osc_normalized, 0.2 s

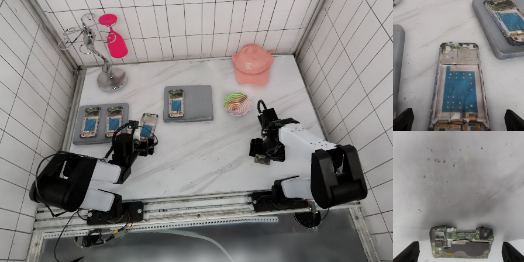R 176 -279 22, 2 -1 -100, -27 -96 0, 82. L 299 216 34, 82 -20 -53, -22 -97 1, 92. Camera -161 7 901, 47 -2 -88, -8 -100 -1

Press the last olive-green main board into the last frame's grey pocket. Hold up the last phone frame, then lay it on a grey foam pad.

[-0.001, 0.000, 0.005, 0.000, 0.000, 0.000, -0.78, 0.004, 0.000, 0.006, -0.003, 0.003, 0.002, -1.00]
